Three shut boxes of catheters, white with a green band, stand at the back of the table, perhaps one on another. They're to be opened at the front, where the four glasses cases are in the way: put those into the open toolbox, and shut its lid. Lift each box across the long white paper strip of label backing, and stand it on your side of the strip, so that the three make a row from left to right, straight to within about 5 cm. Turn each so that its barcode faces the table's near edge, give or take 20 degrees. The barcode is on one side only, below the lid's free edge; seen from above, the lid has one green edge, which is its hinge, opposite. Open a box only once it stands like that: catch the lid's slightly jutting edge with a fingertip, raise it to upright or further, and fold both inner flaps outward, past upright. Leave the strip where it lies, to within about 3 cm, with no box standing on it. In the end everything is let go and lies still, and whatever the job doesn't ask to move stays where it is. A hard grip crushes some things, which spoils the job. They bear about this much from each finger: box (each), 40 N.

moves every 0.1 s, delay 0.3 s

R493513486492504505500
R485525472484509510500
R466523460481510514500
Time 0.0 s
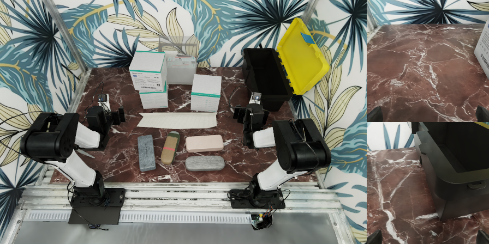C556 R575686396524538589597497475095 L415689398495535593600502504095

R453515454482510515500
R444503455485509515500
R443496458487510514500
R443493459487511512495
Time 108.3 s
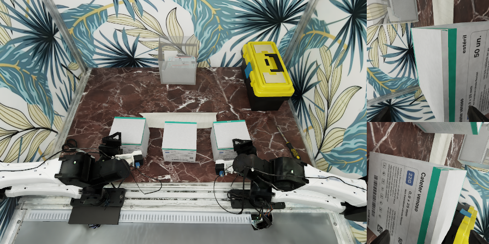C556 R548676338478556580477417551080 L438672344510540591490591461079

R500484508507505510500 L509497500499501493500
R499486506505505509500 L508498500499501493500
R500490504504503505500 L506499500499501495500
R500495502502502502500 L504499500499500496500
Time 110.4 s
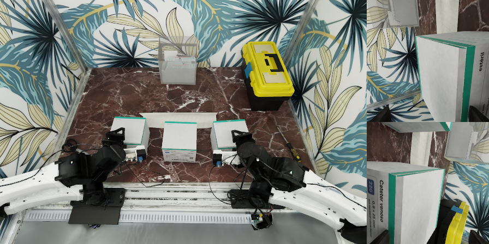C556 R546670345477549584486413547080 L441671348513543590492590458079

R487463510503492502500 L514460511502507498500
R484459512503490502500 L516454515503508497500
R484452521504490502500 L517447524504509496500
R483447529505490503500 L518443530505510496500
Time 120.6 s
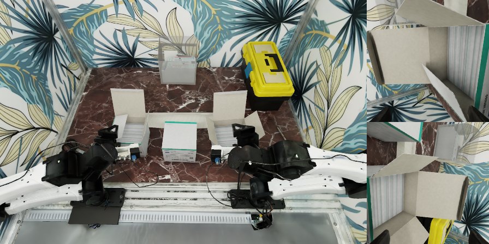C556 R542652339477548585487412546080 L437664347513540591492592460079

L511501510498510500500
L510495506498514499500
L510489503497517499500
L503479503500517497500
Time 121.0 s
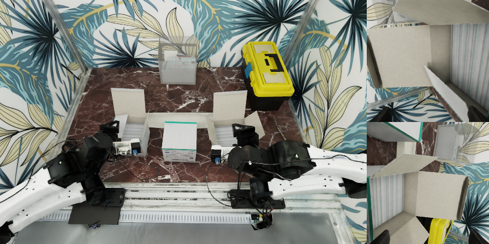C556 R542652339477548585487412546080 L436665352513542590491591459079

L500471501502519495500
L480475503504507495500
L466481505505496496500
L484489502504500497500
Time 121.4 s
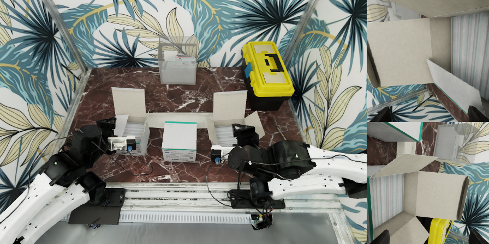C556 R542652339477548585487412546080 L432663355515545588489589456079

L504492501503507497500
L505494494503495498500
L488496487502475498500
L494488478506476498500
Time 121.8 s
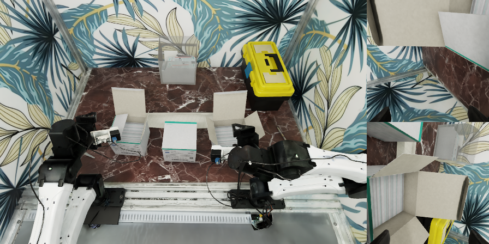C556 R542652339477548585487412546080 L417659357502544590497590456079

L493480473510478497500
L515477472507495497500
L534480475503509498500
L519488487502504499500
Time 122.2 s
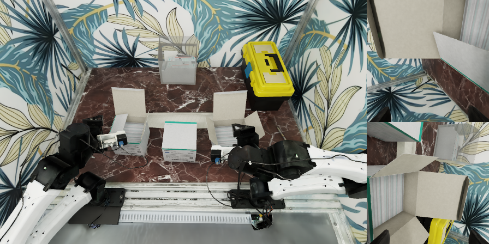C556 R542652339477548585486412546080 L426657350505543590496590457079

L497497497502495498500
L484499502502491496500
L490499501501494496500
L495500501500496496500
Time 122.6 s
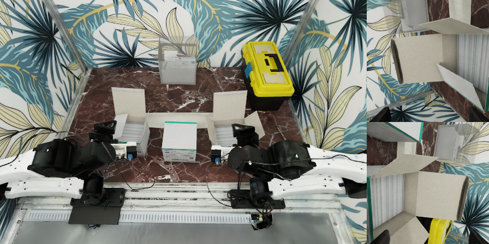C556 R542652339477548585486412546080 L438652343518543589488590459079

L497500501500497497500
hold
hold
hold
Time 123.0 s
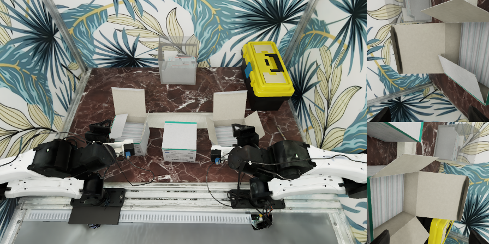C556 R542652339477548585487412546080 L435652344513541590492591460079

hold
hold
hold
hold
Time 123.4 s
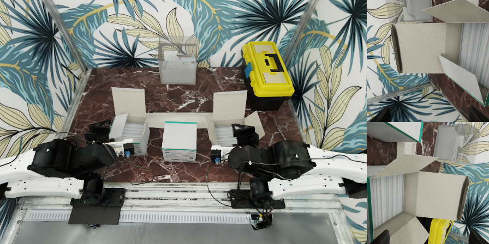C556 R542652339477548585487412546080 L435652344513541590494591460079

L525497507502512498500
L549493514504524496500
L550502522503521495500
L549508525503518497500
L541515522502513498500
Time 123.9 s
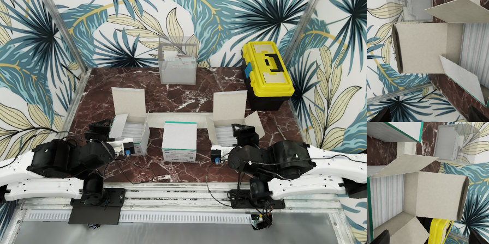C556 R542652339477548585487412546080 L436652345513540590495591460079

L532520520501509499500
L525524514500509500500
L519527510499508501500
L511522506499510501500
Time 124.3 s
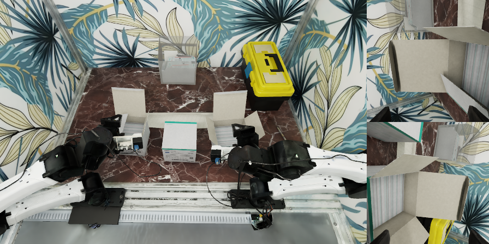C556 R542652339477548585487412546080 L443656352519540590494592460079

L505517505498510502500
L500510505499509501500
L500506504499509500500
L498505503499508501500
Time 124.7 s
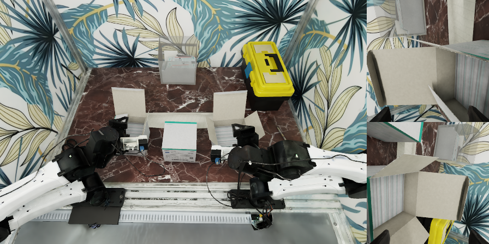C556 R542652339477548585487412546080 L444665356519543588490590458079

L496504503499506501500
L497500502499505501500
L499497501499505501500
L500493501500503501500
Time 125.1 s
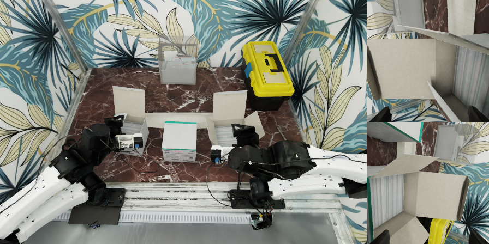C556 R542652339477548585487412546080 L439665358519543588491590458079

L499487502502502500500
L501488502
L503492501501503500500
L505495500501504500500
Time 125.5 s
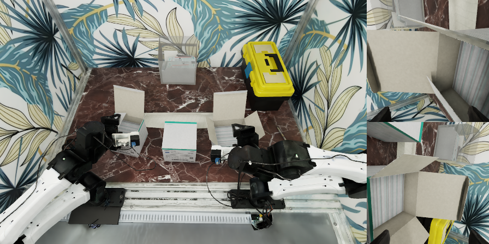C556 R542652339477548585487412546080 L437664359518544588491590457079

L506497500500504500500
L506496500501504500500
L506497500501504500500
L505497500500503500500
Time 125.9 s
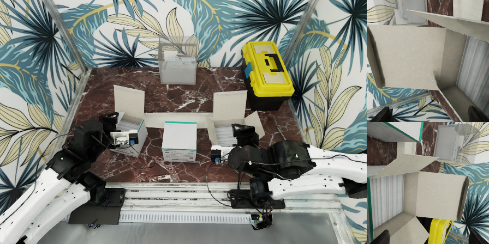C556 R542652339477548585487412546080 L436663360517543589492590458079

L505497500
L504497500
L503500500
hold
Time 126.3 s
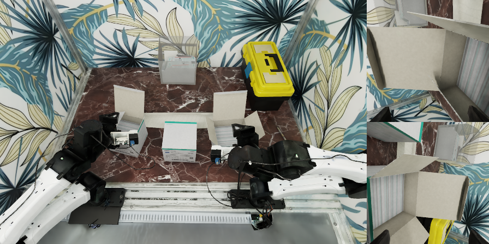C556 R542652339477548585487412546080 L436662360518542589491591459079

hold
hold
hold
L498504495500498500500
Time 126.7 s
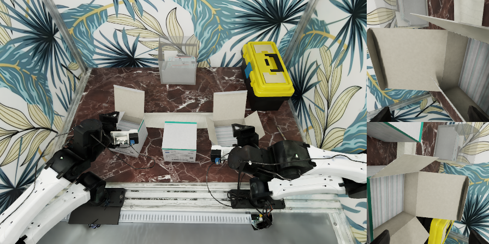C556 R542652339477548585487412546080 L436662360518543589491590458079

L495508490499496500500
L496511489500497500500
L495516491499498500500
L495520494
L496521495498498501500
L496516496
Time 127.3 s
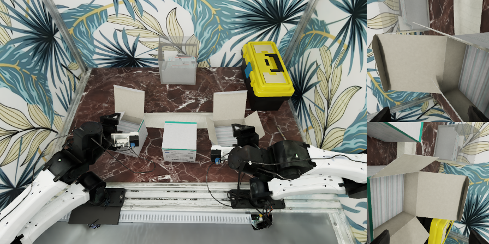C556 R542652339477548585487412546080 L438661357521541589491591460079

L496513497
L495511499498497500500
L495511499498498500500
L495511499498498500500
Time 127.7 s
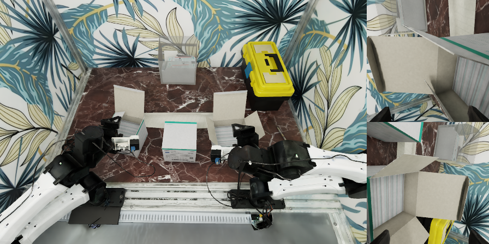C556 R542652339477548585487412546080 L438664356522541589490591460079

L496511499
L497509499
L498506500
L499502500
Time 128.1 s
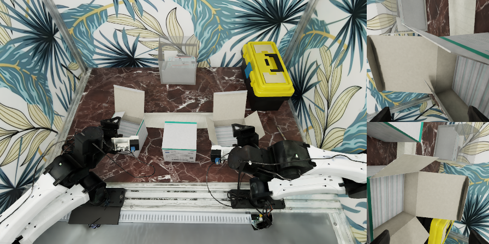C556 R542652339477548585487412546080 L438665356521541589490591460079

hold
hold
hold
hold
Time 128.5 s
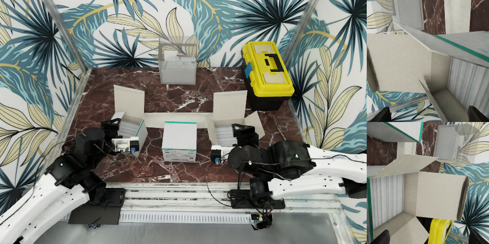C556 R542652339477548585487412546080 L437667356520542588491591459079

L502500500500505501500
L505501499500510502500
L499500501500510502500
L496500502500509502500
L493497503500506502500
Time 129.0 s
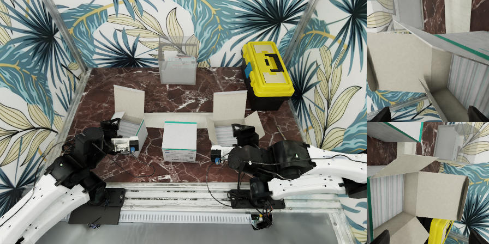C556 R542652339477548585487412546080 L436667356521542588491591458079

L495494502500505502500
L501488501500507502500
L504481501501507501500
L504474503502509501500
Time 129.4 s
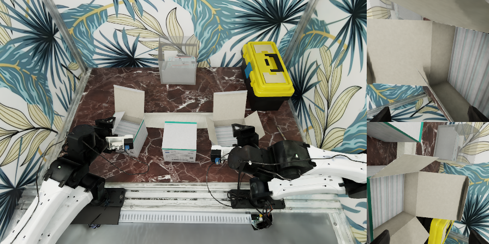C556 R542652339477548585487412546080 L431667357520543588491590457079

L503471505504511501500
L495473507504510502500
L493476508505511502500
L488479508505509502500
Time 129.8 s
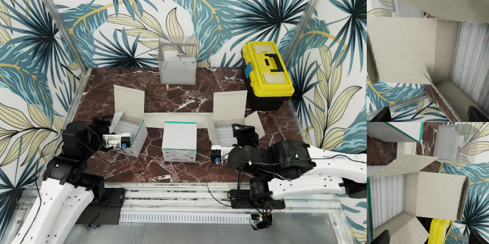C556 R542652339477548585487412546080 L429663359522544587491590457079

L485482509505508502500
L482485508504504502500
L479487509503499502500
L488487506503501502500
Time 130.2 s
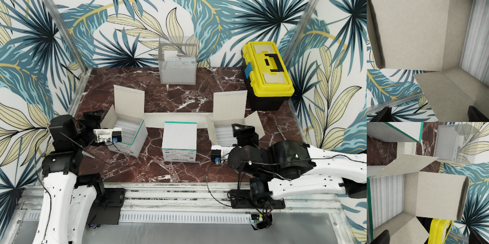C556 R542652339477548585487412546080 L421660361521544587492590457079

L497486505504503503500
L505492494499497502500
L509499483494490501500
L514496469494490501500
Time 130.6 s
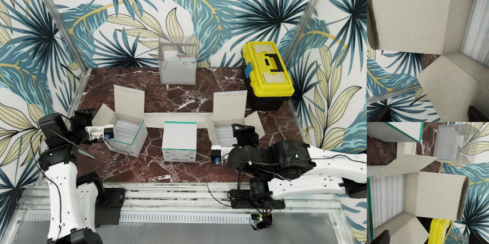C556 R542652339477548585487412546080 L415661363518545587495589455079

L513492460494491502500
L514481462500498502500
L520472467505506501500
L511480480504504501500
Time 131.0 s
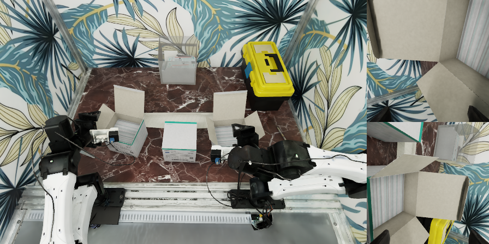C556 R542652339477548585487412546080 L421659356515546587494589454079

L502489490
L496496497
L496496498
L497494499
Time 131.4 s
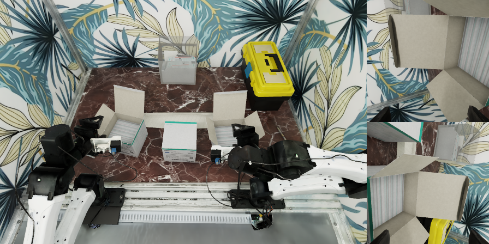C556 R542652339477548585487412546080 L428653348523542588490591459079

L498493499
L499493499
L500495500
hold
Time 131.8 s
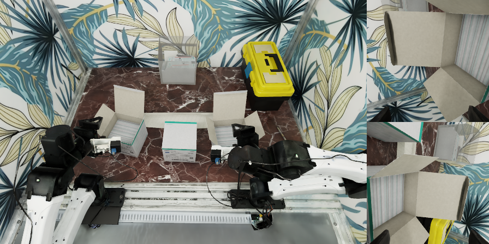C556 R542652339477548585487412546080 L426653348519543588491590458079

hold
hold
R498505496488498503500 L482509494491479493500
R495509492476497506500 L464516487481457486500
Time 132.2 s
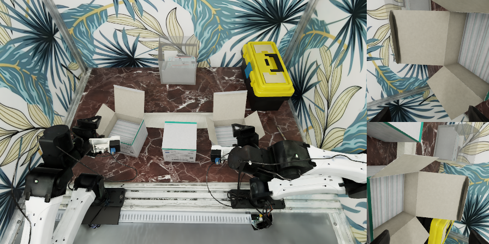C556 R542652339477548585487412546080 L426651347519542589491591459079

R501497497470503516500 L486512486482462485500
R496495496478500515500 L489503493491466490500
R496487499479501521500 L518491496502477492500
R502482504486502524500 L554494490504488492500
R517472514492512529500 L585501485502495490500
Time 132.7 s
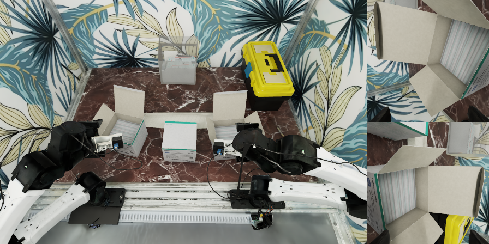C556 R546652340481562576500422563080 L429654344513558581506581441079

R518468514504510528500 L597510486505498492500
R515469512512505525500 L595513491509498492500
R515471509517503518500 L586510502516499492500
R517472509520504513500 L585507508521503493500
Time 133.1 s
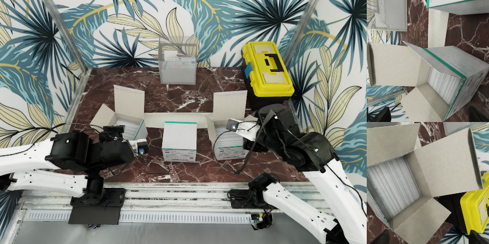C556 R556646345485567573534434567080 L451657338514562577501577437079

R512479507518501507500 L573508511521505496500
R511486506515501504500 L562509513520506499500
R508492504511500502500 L544505512516505501500
R506495503508500501500 L532504512513504502500
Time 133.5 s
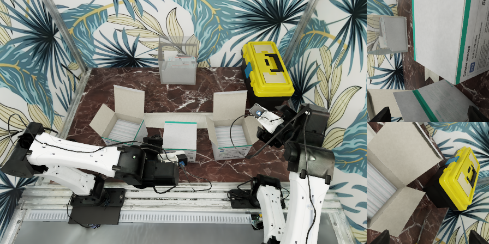C556 R570638348495553584559434546080 L479666336514554583498584445079

R503498502506500501500 L517504509509502503500
R503501501503500501500 L507504509507500504500
R499503501 L499502508505499504500
R498503501 L496500507505498504500
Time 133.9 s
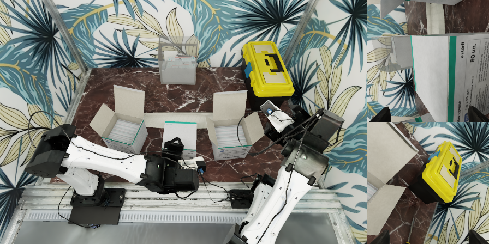C556 R576636348502545589564431533080 L494671337519545587494589455079

R495503501501496501500 L495499506504498503500
R494503501501496501500 L494499506504498503500
R494503501501496501500 L494498506504498503500
R494504501501497501500 L495497506504498503500
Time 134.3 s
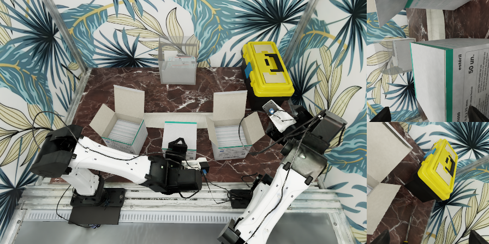C556 R578635348504544590565431531080 L496673338520544588492590457079

R496503501 L495498505503499503500
R497501501 L496499503502499502500
R498499501 L497500501
L498501500
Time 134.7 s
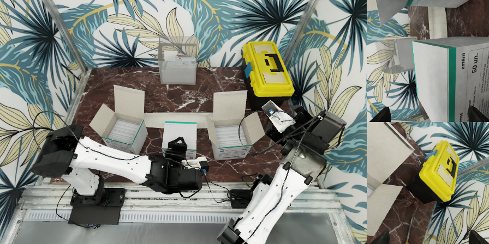C556 R577636348503544590565431532080 L495672339518542589492591458079

L498502500
L498502500
L498502500
L498502500
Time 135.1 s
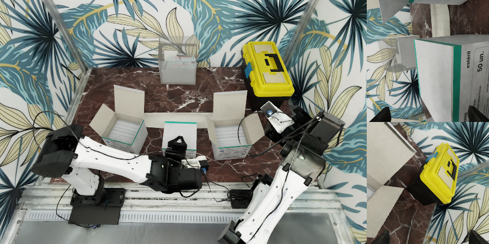C556 R576636349502543590564430532080 L495672339518541590492591460079

L498502499
L499502499
L499502500
hold
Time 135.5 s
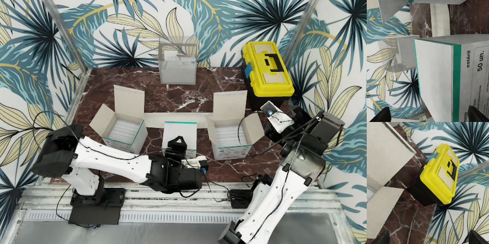C556 R576636349501543590565431532080 L495672339517541590491591460079

hold
hold
hold
hold
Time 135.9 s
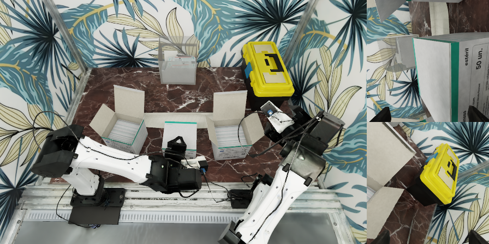C556 R576636349501543590565431532080 L494672339517541590490591460079

L504499504500501500500
L507498508500502500500
L505496509
L503494507499502502500
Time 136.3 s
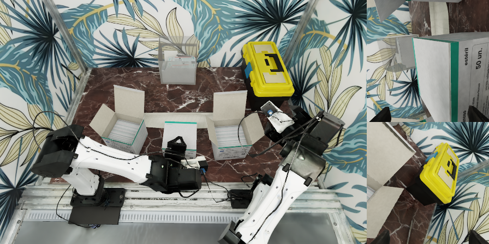C556 R576636349502543590565431531080 L494672340517541590490591460079

L502491503
L501488502
L501484503
L501480504499501500500
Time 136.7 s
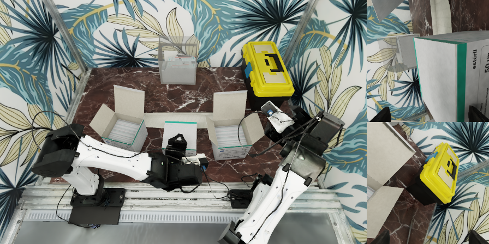C556 R577636349502543590565431531080 L494673342516541590488591461079

L502475505500502501500
L504471506500502501500
L506464509499503500500
L508458512499504500500
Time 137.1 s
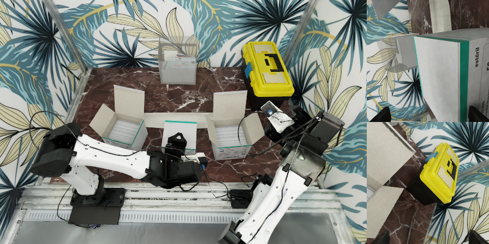C556 R577636349502543590565431531080 L494671343515542589486591460079

L510449520499505498500
L513445525499507498500
L515445534499507496500
L518446540500508495500
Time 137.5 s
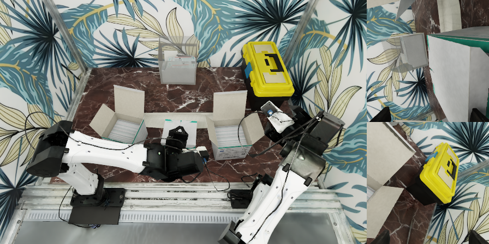C556 R577636349502543590565431531080 L495663347515542589485590460079

L518454548501508493500
L518460552502508492500
L517472554503507493500
L518481554503506493500
